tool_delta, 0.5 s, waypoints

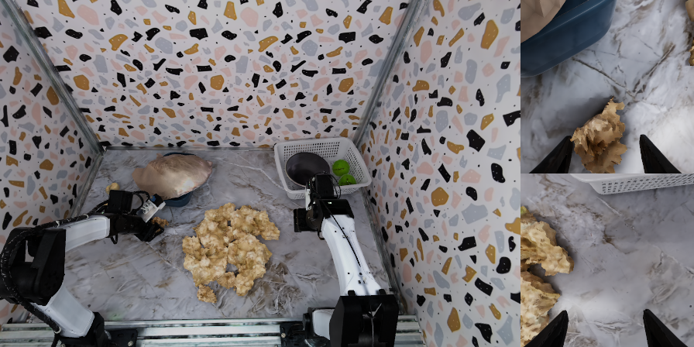R 182 765 426, -1 92 38, 100 -1 4, 66. L -342 898 477, 34 84 43, 80 -1 -61, 61. Camera 930, 3 78 63, 100 -4 0

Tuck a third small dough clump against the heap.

R500500500500500500499 L501496517501501500501
